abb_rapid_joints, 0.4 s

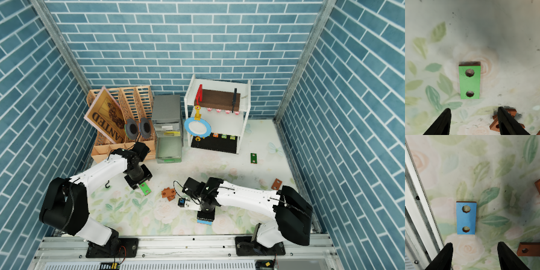R joints 62 84 55 -57 -1 -20, 119 -78 76, 2 8 -100, 99 -13 1, 54. L joints -19 90 60 -57 0 -60, 259 216 69, 4 -1 -100, 65 -76 4, 55. Camera -128 -60 894, 64 -1 -77, -1 -100 1
T_ROB_R: MoveAbsJ [61.9,83.6,55.3,-56.8,-0.5,-20.4], vmax, fine, tool0;
T_ROB_R: g_MoveTo 53.7;
T_ROB_L: MoveAbsJ [-18.8,90.2,60.1,-57.5,-0.4,-59.7], vmax, fine, tool0;
T_ROB_L: g_MoveTo 55.1;

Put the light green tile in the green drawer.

T_ROB_R: MoveAbsJ [64.8,86.1,56.2,-60.2,0.4,-15.3], vmax, fine, tool0;
T_ROB_R: g_MoveTo 54.3;
T_ROB_L: MoveAbsJ [-18.7,91.9,61.7,-60.4,0.2,-59.4], vmax, fine, tool0;
T_ROB_L: g_MoveTo 54.5;
